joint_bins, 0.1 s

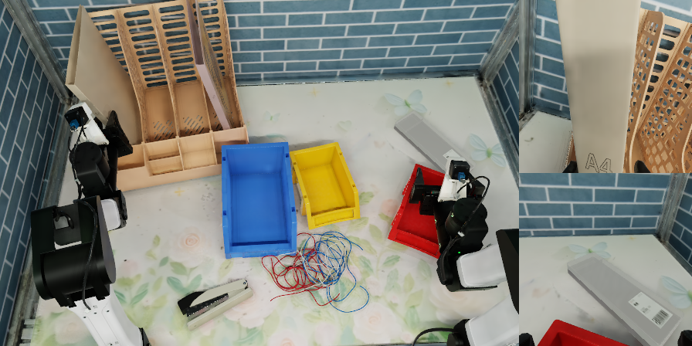R joints 0 91 12 70 10 -3, 367 -329 114, 97 -16 -16, -15 -99 7, 88. L joints 12 107 47 57 7 -15, 504 391 180, 99 9 -5, 10 -96 26, 31. Camera -138 77 979, 52 -1 -85, -4 -100 -1

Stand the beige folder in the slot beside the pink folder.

128 128 128 128 128 128 255 128 127 128 127 128 128 0
